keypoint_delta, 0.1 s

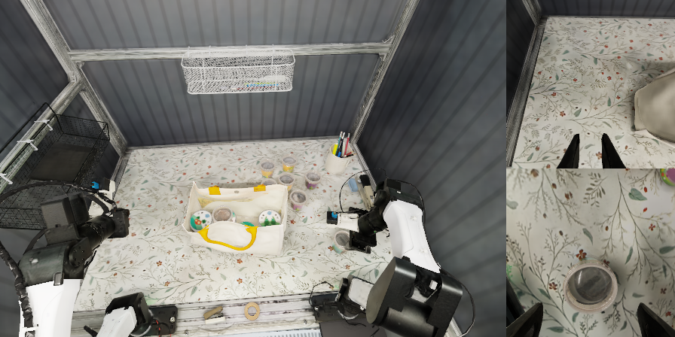R 302 710 317, -23 96 13, 23 -8 97, 81. L -367 563 315, -5 66 75, 100 0 7, 21. Camera 825, -1 76 65, 100 1 0

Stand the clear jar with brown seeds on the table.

R463455498474491507494502492 L500500500504500500496500499
